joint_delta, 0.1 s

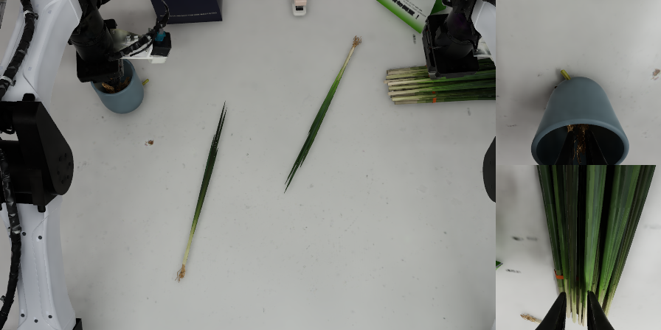R joints 4 144 134 -74 -2 88, 506 -253 48, 8 5 -100, -99 -12 -9, 16. L joints -2 140 131 -82 0 78, 471 296 69, -2 0 -100, -98 -19 2, 12. Camera 12 -1 876, 35 7 -93, 4 -100 -6

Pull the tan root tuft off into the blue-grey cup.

R557374331588515402513 L500501506495500500506
